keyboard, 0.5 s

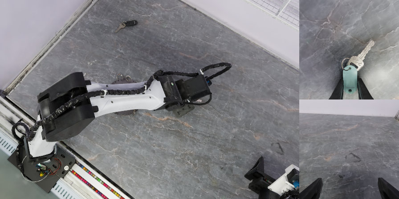R 378 707 -19, 48 45 76, 85 -1 -53, 90. L 110 755 206, 26 94 19, 50 4 -86, 21. Camera 769, 0 96 27, 100 0 0

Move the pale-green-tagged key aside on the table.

L> x1
